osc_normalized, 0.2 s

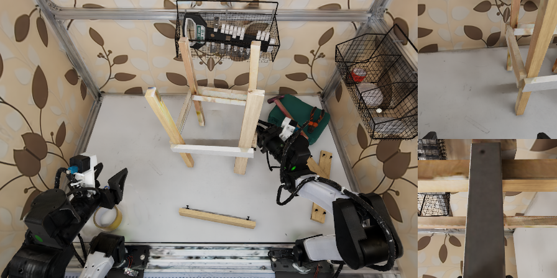R 397 -157 224, 85 52 -3, 1 -7 -100, 26. L 169 260 315, 93 -25 -28, -24 -97 7, 67. Camera -98 -1 873, 55 1 -83, 2 -100 0

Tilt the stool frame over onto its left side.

[-0.008, 0.068, 0.167, -0.151, 0.016, 0.047, 1.00, 0.000, 0.000, 0.000, 0.000, 0.000, 0.000, -0.47]
